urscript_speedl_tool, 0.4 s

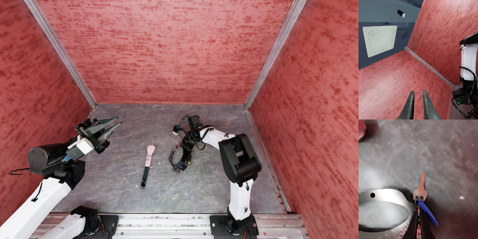R 31 769 446, -44 87 22, 49 2 87, 2. L -184 342 269, 86 -41 31, 51 75 -42, 11. Camera 798, 1 77 64, 100 -1 0

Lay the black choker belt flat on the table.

speedl(in_tool([0.101, 0.029, 0.064, 0.01, 0.01, -0.01]), a=5) # right
rq_move(255) # right
speedl(in_tool([0.000, 0.000, 0.000, 0.00, 0.00, 0.00]), a=5) # left
rq_move(223) # left
